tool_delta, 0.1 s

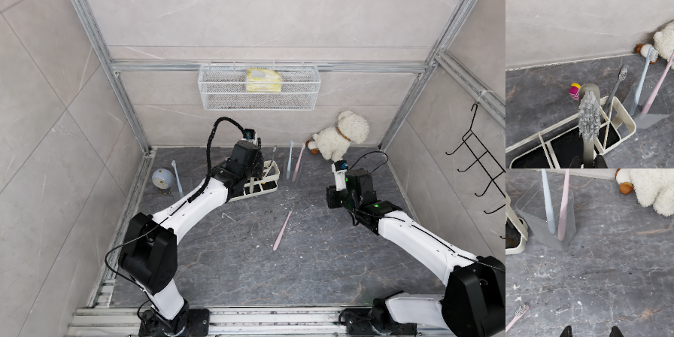R 284 708 499, -14 63 77, 98 -1 18, 26. L 9 635 572, 24 52 82, 97 -9 -23, 6. Camera 885, 1 77 64, 100 -1 0

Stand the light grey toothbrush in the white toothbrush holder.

R492527470500492500501 L550525509497524502494
